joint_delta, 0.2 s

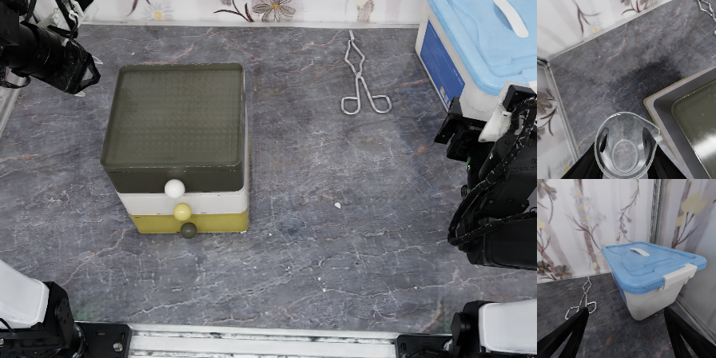R joints -5 77 12 61 6 5, 358 -348 175, 98 -18 -8, -18 -98 -7, 95. L joints 5 88 81 -52 13 27, 385 302 218, 50 -17 -85, -43 -90 -7, 44. Camera -146 -26 773, 52 3 -85, 4 -100 -1

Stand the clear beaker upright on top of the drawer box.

L462354437590520391497
